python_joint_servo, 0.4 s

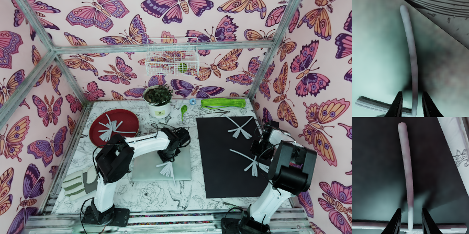R joints -18 110 71 -46 1 7, 344 -420 18, 9 -4 -100, -42 -91 0, 27. L joints -45 117 84 -55 -13 -83, 298 60 28, 16 13 -98, 62 -78 0, 27. Camera -102 -29 881, 62 6 -78, 8 -100 -2
right.servo_j([-0.320, 1.914, 1.240, -0.802, 0.019, 0.125])
right.gripper.move(0.027)
left.servo_j([-0.787, 2.049, 1.459, -0.965, -0.218, -1.450])
left.gripper.move(0.027)

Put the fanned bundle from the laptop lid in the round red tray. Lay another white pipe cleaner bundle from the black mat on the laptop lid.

right.servo_j([-0.315, 1.922, 1.220, -0.781, 0.020, 0.146])
right.gripper.move(0.016)
left.servo_j([-0.785, 2.066, 1.447, -0.938, -0.213, -1.439])
left.gripper.move(0.016)
